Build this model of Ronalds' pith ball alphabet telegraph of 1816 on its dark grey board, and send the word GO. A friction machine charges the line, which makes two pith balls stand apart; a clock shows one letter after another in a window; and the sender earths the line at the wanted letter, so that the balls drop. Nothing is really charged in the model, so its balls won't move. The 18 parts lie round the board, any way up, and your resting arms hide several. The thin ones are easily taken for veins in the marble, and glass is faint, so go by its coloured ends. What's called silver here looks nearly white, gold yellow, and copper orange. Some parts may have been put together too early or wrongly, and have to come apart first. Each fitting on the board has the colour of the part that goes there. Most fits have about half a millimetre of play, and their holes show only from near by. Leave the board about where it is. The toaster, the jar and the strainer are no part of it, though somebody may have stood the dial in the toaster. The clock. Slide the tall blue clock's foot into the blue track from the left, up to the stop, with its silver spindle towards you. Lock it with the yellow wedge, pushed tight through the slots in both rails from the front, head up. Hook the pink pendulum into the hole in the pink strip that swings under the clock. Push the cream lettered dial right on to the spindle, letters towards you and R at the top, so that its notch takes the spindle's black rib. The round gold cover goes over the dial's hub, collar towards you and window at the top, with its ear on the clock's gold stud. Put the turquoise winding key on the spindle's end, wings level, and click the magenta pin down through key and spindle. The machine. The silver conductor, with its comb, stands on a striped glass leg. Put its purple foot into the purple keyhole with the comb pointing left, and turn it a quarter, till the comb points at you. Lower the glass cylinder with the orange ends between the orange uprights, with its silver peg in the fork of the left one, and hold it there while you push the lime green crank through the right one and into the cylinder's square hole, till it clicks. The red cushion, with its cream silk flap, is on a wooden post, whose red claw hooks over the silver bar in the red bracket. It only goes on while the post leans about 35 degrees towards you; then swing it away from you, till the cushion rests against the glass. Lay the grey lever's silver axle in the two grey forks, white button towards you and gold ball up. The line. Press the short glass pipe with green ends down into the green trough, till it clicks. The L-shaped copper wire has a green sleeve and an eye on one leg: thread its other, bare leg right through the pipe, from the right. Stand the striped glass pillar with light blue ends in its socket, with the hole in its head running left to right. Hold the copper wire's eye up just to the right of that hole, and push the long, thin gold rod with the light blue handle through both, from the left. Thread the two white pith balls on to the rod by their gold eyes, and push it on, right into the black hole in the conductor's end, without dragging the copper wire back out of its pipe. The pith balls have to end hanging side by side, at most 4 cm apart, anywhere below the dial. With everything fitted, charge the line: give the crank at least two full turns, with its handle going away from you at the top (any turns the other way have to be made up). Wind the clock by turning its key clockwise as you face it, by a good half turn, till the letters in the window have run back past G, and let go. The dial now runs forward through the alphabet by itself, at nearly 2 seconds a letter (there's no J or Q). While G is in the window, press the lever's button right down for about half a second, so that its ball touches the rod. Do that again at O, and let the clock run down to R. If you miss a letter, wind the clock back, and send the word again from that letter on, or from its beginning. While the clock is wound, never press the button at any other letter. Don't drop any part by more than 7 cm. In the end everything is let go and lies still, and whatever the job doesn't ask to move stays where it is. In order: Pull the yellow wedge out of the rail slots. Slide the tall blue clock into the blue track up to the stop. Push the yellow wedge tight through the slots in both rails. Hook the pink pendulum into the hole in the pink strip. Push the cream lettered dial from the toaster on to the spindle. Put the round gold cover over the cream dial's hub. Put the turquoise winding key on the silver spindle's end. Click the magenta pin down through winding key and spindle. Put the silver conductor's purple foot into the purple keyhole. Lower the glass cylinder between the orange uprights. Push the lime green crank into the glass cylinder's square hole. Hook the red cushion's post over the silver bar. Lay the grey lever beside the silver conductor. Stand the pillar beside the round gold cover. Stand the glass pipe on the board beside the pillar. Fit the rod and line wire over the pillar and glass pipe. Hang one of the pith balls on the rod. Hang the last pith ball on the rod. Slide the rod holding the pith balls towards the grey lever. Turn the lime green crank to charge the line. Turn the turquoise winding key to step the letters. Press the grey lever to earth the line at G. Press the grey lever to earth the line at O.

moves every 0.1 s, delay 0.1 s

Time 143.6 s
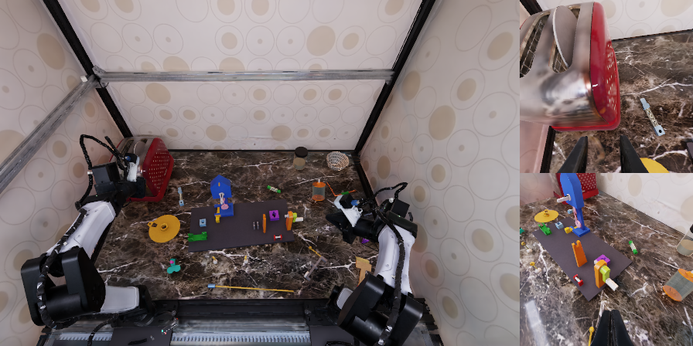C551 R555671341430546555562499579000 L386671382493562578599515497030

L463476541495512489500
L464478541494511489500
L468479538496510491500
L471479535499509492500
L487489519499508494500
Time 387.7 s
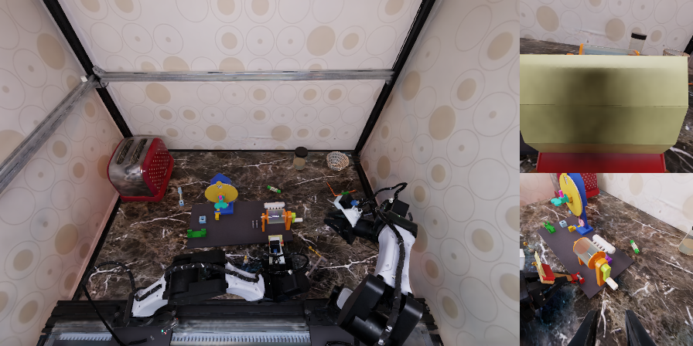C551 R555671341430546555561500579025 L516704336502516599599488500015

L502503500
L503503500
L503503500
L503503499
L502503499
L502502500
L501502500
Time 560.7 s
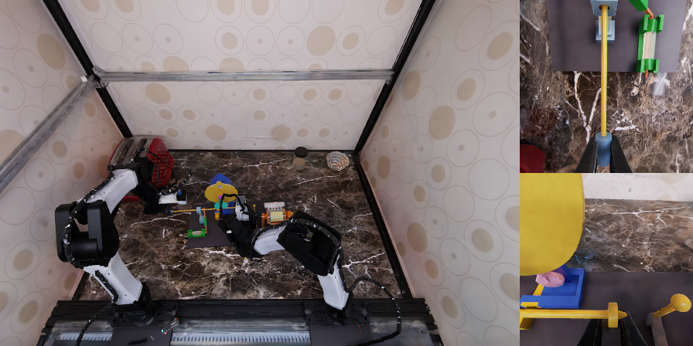C551 R482706367493545589600500508015 L413697359525597502509500400012

R486502498
R483502497498498501490
R482502497498497501490
R482502497498497501490
R483503497498497501490
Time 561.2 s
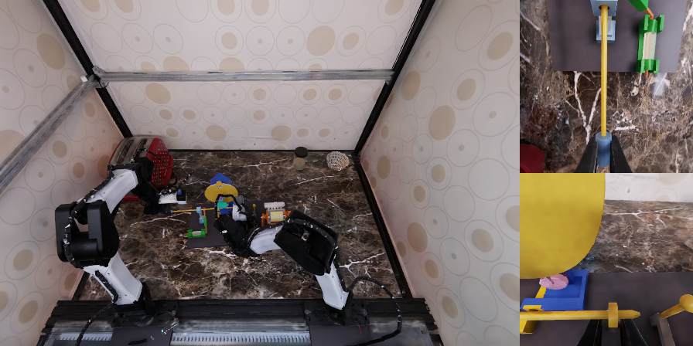C551 R480706367495545589600499506015 L413697359525597502509500400012

R484502498498497501490
R486502498498497501490
R488503498498496501490
R489503498498496501490
R489503498498496501490
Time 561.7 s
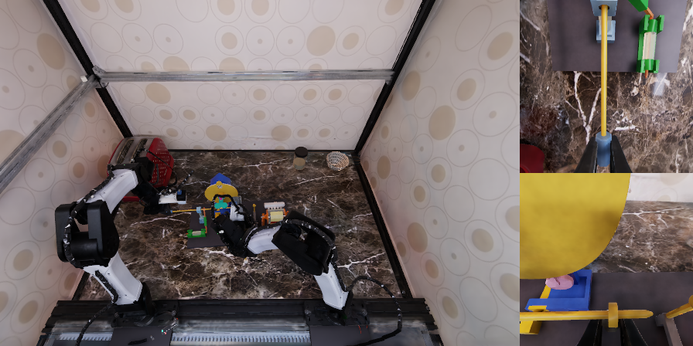C551 R478706367496545589600498505015 L413697359525597502509500400012

R489503498498496501490
R490502498498496501490
R493502498498497501490
R495502499498498501490
R497502499
R498502499
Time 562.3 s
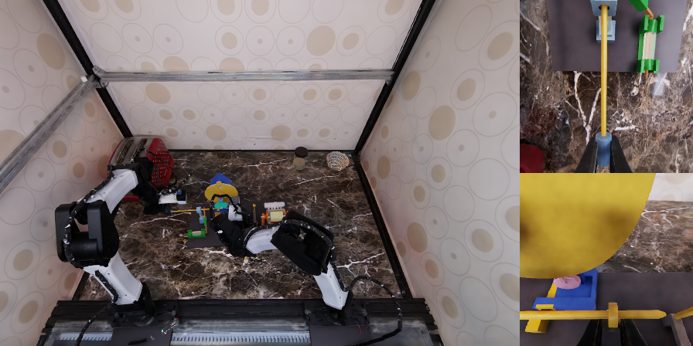C551 R476706366494545589600499507015 L413697359525597502509500400012

R499502499
hold
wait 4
R500500500
hold
hold
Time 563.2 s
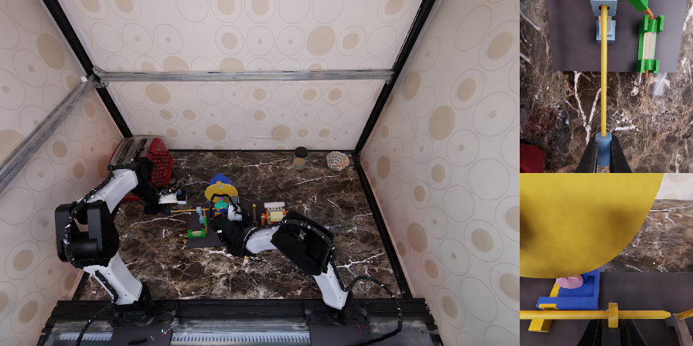C551 R475706366493546589600500508015 L413697359525597502509500400012

hold
R500500500500500500514
R500500500500500500508
R500500500500500500505
R502490503504502502500
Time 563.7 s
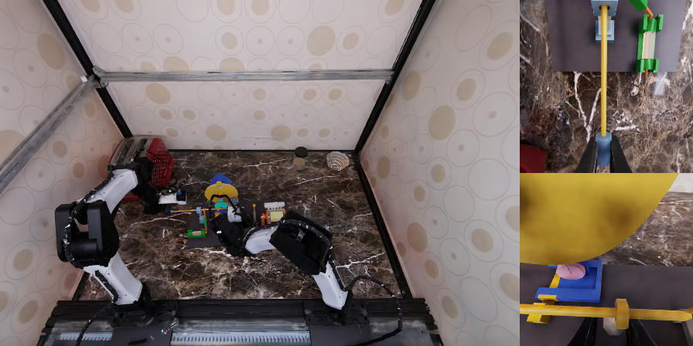C551 R475709365492550586599498511024 L413697359525597502508501400012

R501483505506503504500
R501483505506503504500
R502484505505503503500
R503484499504503502500
R503484495503503502500
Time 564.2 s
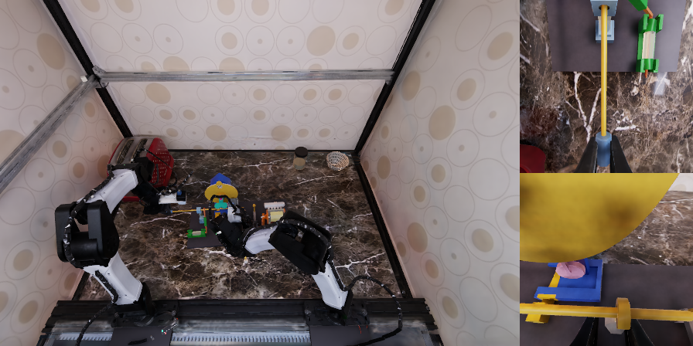C551 R475709365492549587599499510022 L413697359525597502508501400012

R503484492503502502500
R503489493
R504493493
R504495493
R504494491
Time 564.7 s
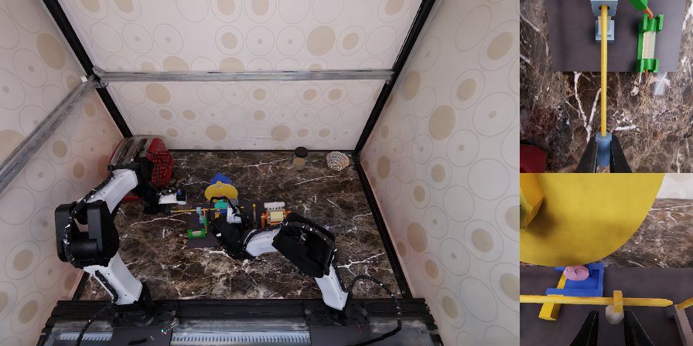C551 R475705363492546588600500509022 L413697359525597502508500400012

R505493490
R505494492
R505496495
R505498498
R505499498
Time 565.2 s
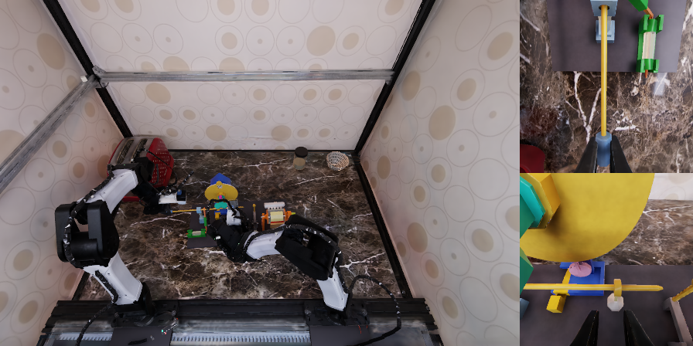C551 R475703361491545589600501509022 L413697359525597502508500400012

R504499499
R503499499
R502499499
hold
hold
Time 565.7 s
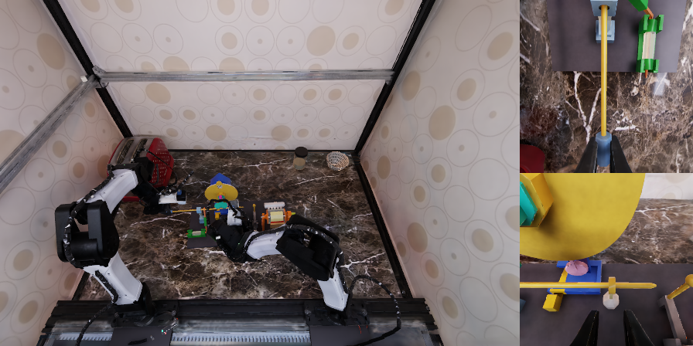C551 R476703360493546588600500508022 L413697359525597502508500400012

hold
hold
R508497488499502499500
R517494476497505498500
R517494477498505499500
R523493476498506499506
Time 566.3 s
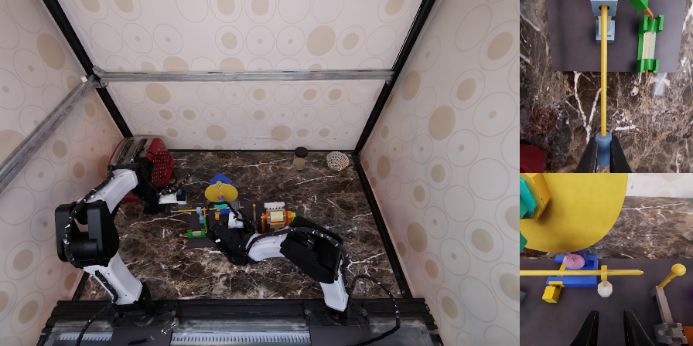C551 R478702356494547588600500507022 L413697359525597502508500400012

R530497475497507498506
R536498470496508497500
R528497476497507498500
R528498475498508498500
R530500472497509498500
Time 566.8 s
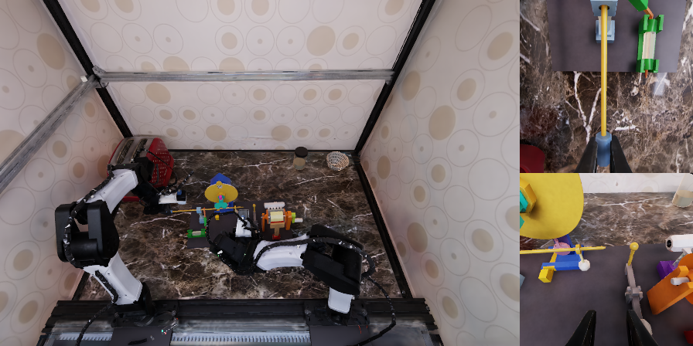C551 R486697346499550587600501501027 L413697359525597502508500400012

R534501466497509497500
R528500474497508497500
R526502472497509497507
R524505467497511497507
R518503468497510498500
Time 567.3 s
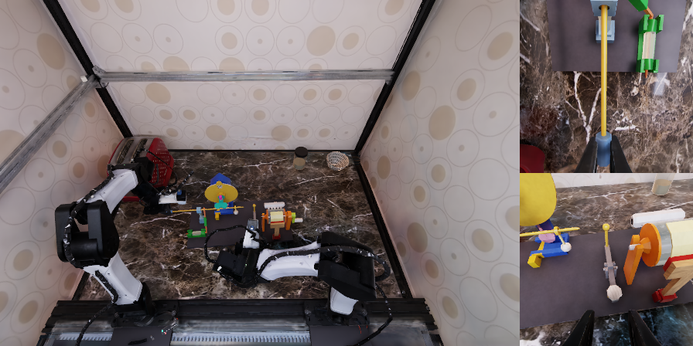C551 R494697334505553585600502493032 L413697359525597502508500400012

R509504466497511498500
R505510466497512497500
R504513469497511495500
R500518470496510495505
R496520472495510495505
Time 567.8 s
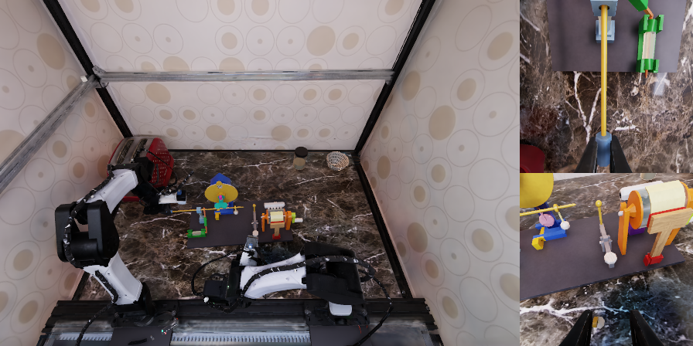C551 R492698320510555583599505484035 L413697359525597502508500400012

R492522473494509495500
R492524478494507494500
R496523485495507493500
R497521490496506493500
R498519491496504492500
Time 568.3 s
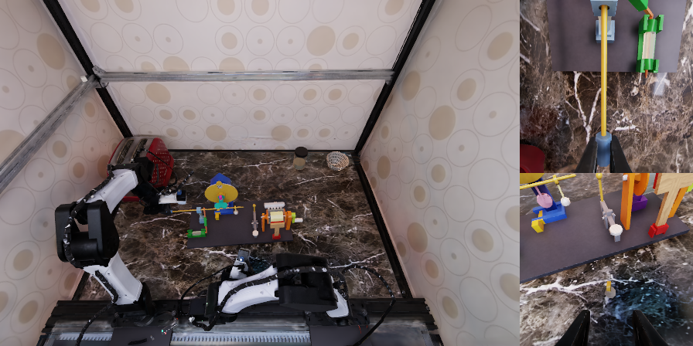C551 R485704312515558580597507477038 L413697359525597502508500400012

R501516492496503492500
R504515497497502492500
R507515500497502492500
R508516503497502491500
R507518504497503492500
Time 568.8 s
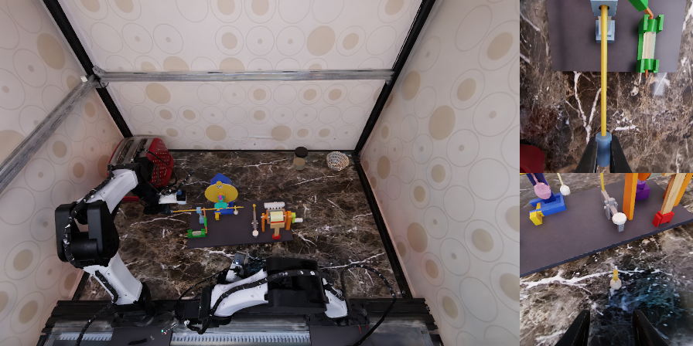C551 R483707310516559579597507475038 L413697359525597502508500400012

R506519505497502492500
R506518505497503492500
R506515504497502493500
R506513502497501493500
R505511501497501493500
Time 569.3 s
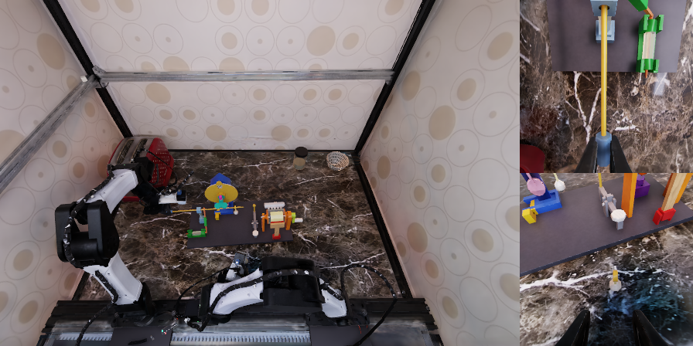C551 R483709312518559578596506474038 L413697359525597502508500400012

R506510501497501492500
R507510501497501492500
R507510501497501492500
R507509501498501493500
R506505500499501494500
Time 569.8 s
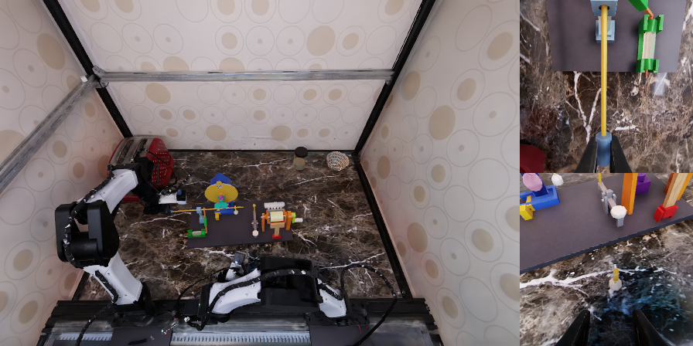C551 R483711312520560578596504473038 L413697359525597502508500400012

R504501499499500496500
R502499500
R501499500
hold
hold
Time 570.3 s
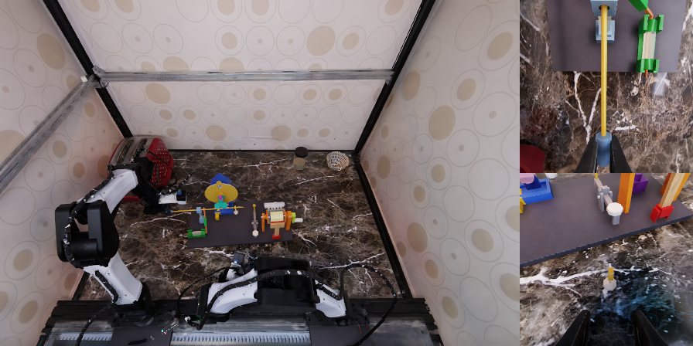C551 R484712312523560577596499473038 L413697359525597502508500400012

hold
R501504507501500502500
R503508513
R504512517
R502512517501500503500
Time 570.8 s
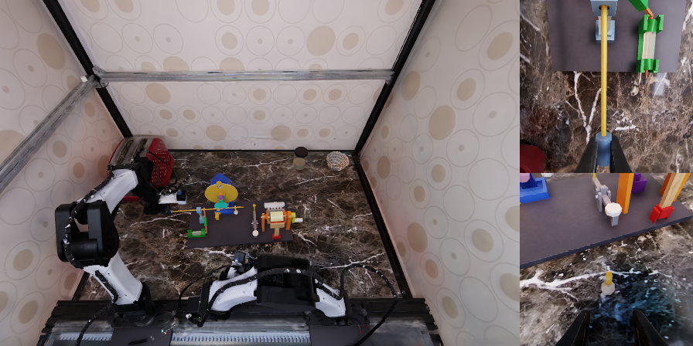C551 R486714314524560576596497472038 L413697359525597502508500400012

R498510515502499505500
R496506510502498505500
R496505508503498504500
R496503508503498504500
R497503510503499504500
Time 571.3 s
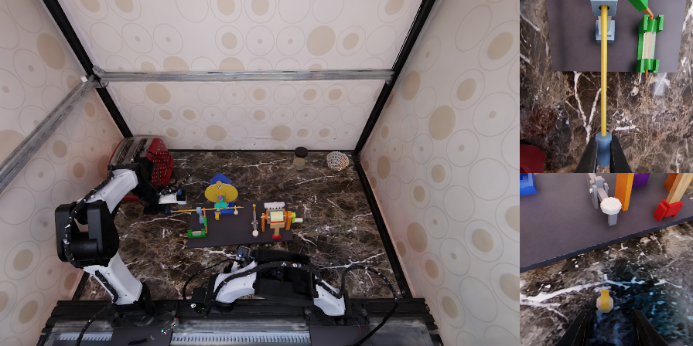C551 R487718318524562575596498471038 L413697359525597502508500400012

R499503511503499503500
R499503511503499503500
R498502509504498503500
R497500506504498503500
R497499505504498503500
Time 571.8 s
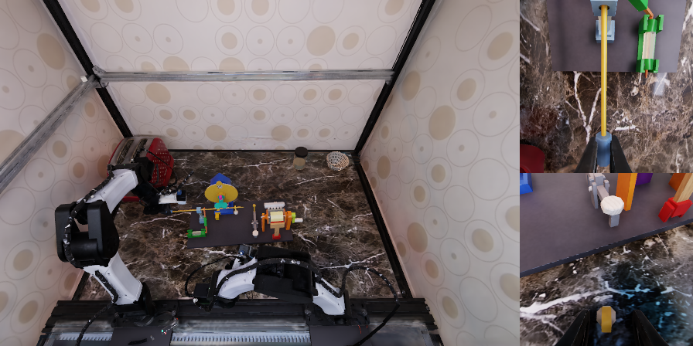C551 R488719320524562575596498471038 L413697359525597502508500400012

R497499503503499503500
R498499503503499503500
R498499503502499503500
R498499502502500502500
R498499501
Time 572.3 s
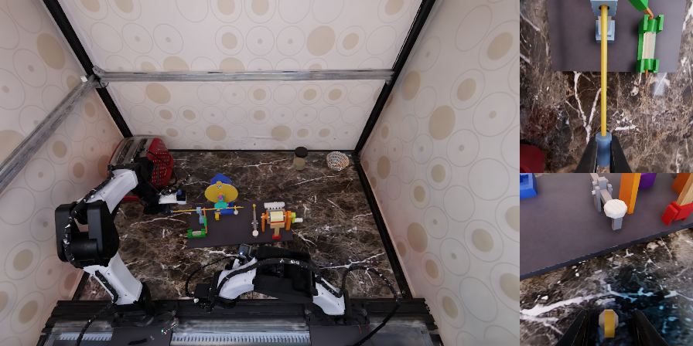C551 R487719321522560577596499473038 L413697359525597502508500400012

R498499500
hold
hold
hold
R499499500500500501467
R499499500500500501467
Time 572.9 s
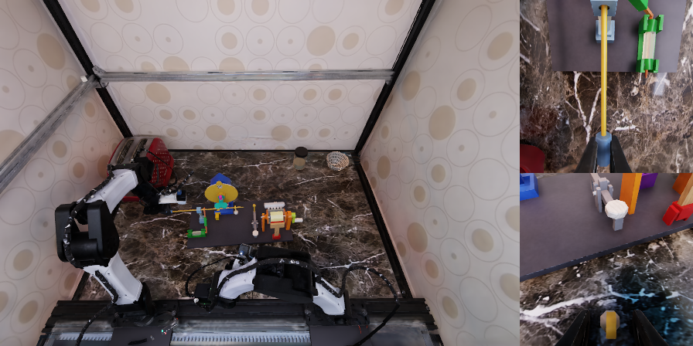C551 R487719321522560577596500473030 L413697359525597502508500400012

R499499500500500501484
R499499500500500501493
R500499500500500501492
R500499500500500501493
hold
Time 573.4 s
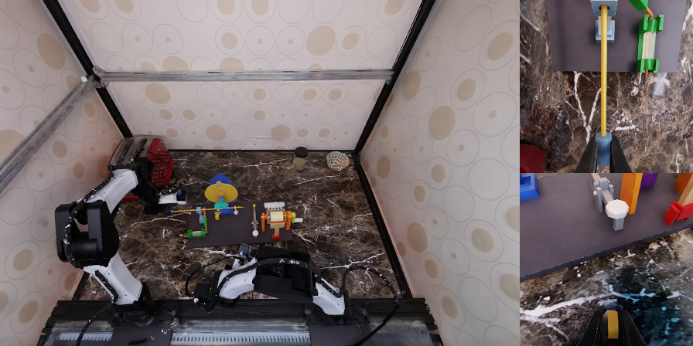C551 R487720321522560577596500473014 L413697359525597502508500400012

hold
hold
hold
hold
hold
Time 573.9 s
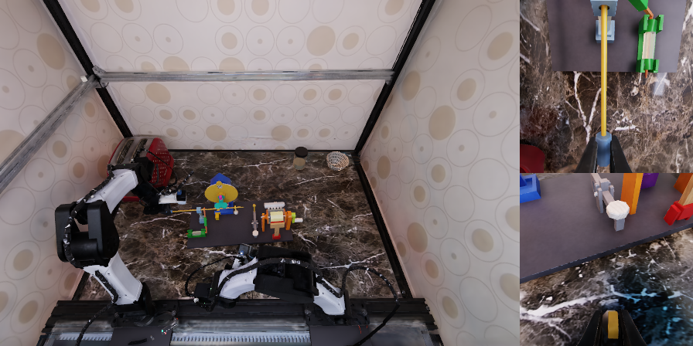C551 R487719321521560577596502473014 L413697359525597502508500400012

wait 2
R502490500499500498490
R503479499499500497490
R501469502499498497490
R498463504500496497490
R494463514500492498490
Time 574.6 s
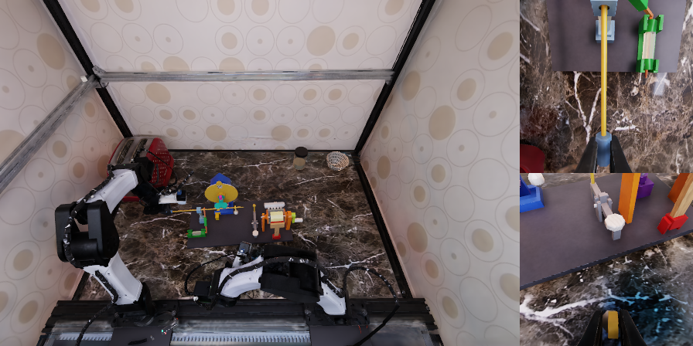C551 R487714322521560577596501473014 L413697359525597502508500400012

R491464524500489498490
R490470535501486498490
R489477541502484498490
R488486534503484498490
R485491536503483499490
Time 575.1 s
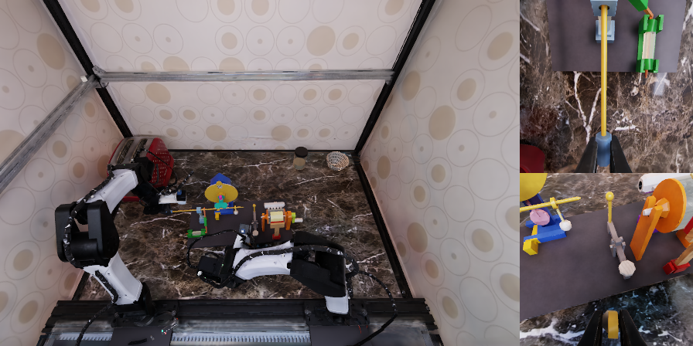C551 R487702333512562578598502483015 L413697359525597502508500400012

R484493539503482500490
R484493537503484501490
R484494541503485502490
R482496542503485503490
R483499540503486503490
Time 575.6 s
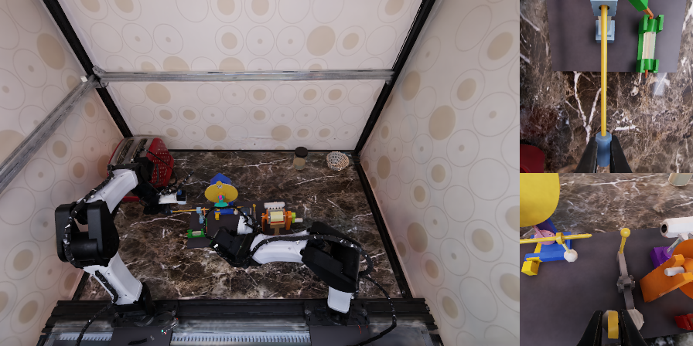C551 R488701347503561579600498497015 L413697359525597502508500400012

R485500537503488503490
R484502531503490504490
R484505525502492503490
R486508520501493502490
R488511516500495501490
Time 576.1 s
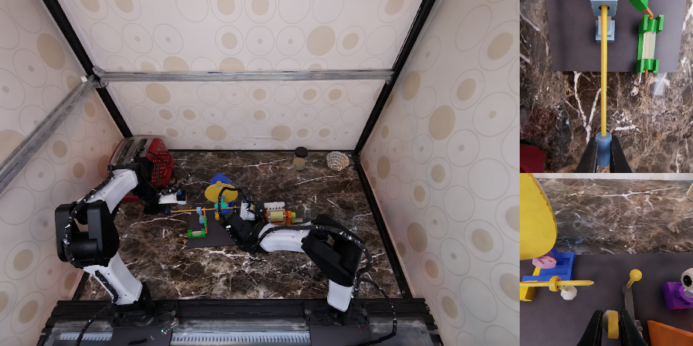C551 R488701360496560580600499506015 L413697359525597502508500400012

R488509513501496502490
R488508512501497503490
R488508512501498503490
R489508512501498503490
R490507513501499503490
